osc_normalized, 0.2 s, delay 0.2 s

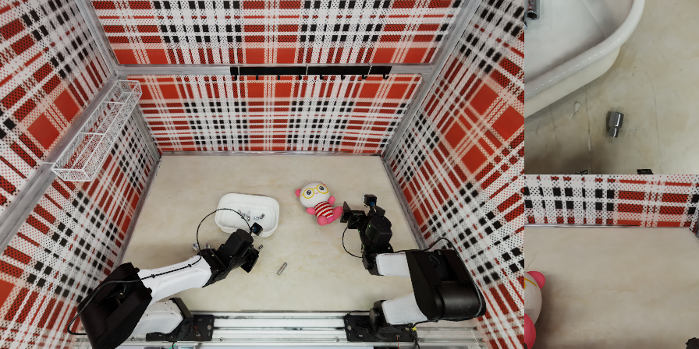R 379 -306 116, 97 -6 -22, -5 -100 4, 87. L 232 86 49, 52 -40 -75, -61 -79 0, 25. Camera -114 51 886, 64 0 -77, 0 -100 0

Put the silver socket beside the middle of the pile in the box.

[0.000, 0.000, 0.000, 0.000, 0.000, 0.000, -1.00, 0.056, -0.042, -0.073, 0.008, 0.007, 0.000, 0.41]
